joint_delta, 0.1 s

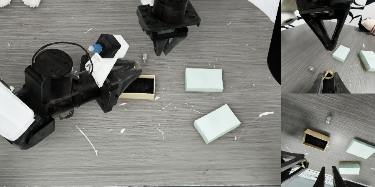R joints 38 123 111 -84 -10 19, 296 -39 121, -18 8 -98, 30 -94 -13, 15. L joints -40 99 18 68 16 2, 262 19 96, 53 -81 -25, -83 -55 3, 17. Camera -122 14 733, 46 -2 -89, 0 -100 2

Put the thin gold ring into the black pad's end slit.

R492464531489483434499 L513567543608544500495
